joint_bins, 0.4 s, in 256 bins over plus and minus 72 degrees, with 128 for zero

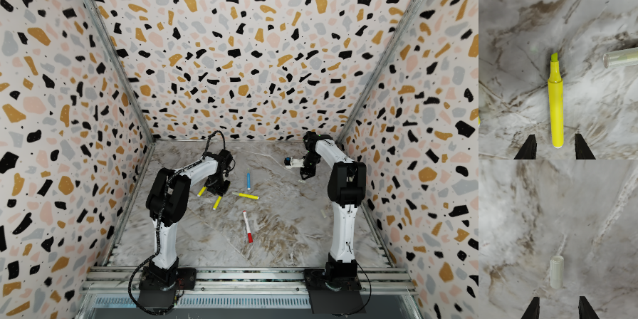R joints 2 133 113 -70 0 -71, 451 -287 59, 1 1 -100, 96 -29 0, 33. L joints -26 116 86 -59 0 -5, 344 139 58, 1 0 -100, -36 -93 0, 32. Camera -133 53 875, 64 -1 -77, 0 -100 1

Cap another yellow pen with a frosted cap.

128 129 120 137 128 128 90 128 131 122 137 128 128 89
